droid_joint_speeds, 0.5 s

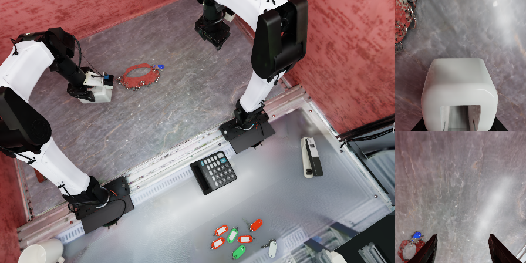R joints 2 90 80 -74 6 73, 296 -312 162, 10 -12 -99, -94 -33 -6, 60. L joints -19 118 99 -73 0 95, 365 174 92, -3 2 -100, -91 42 3, 53. Camera -142 -30 714, 27 -12 -95, -47 -88 -2

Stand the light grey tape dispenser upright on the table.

[-0.16, -0.07, -0.05, -0.05, -0.03, 0.17, 0.38, 0.19, 0.11, -0.09, 0.20, 0.01, 0.01, 0.89]
